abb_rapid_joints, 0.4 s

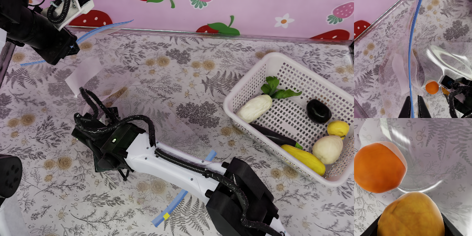R joints 61 139 120 -52 7 45, 289 160 43, 29 21 -93, 26 -96 -13, 61. L joints -4 115 142 -91 16 34, 420 229 311, 40 -29 -87, -66 -75 -5, 8. Camera -17 4 839, 48 0 -88, 5 -100 2
T_ROB_R: MoveAbsJ [61.0,138.8,119.8,-52.2,7.3,44.9], vmax, fine, tool0;
T_ROB_R: g_MoveTo 61.3;
T_ROB_L: MoveAbsJ [-4.0,115.0,141.9,-90.8,15.5,33.9], vmax, fine, tool0;
T_ROB_L: g_MoveTo 8.0;

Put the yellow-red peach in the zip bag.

T_ROB_R: g_MoveTo 73.8;
T_ROB_L: g_MoveTo 0.0;
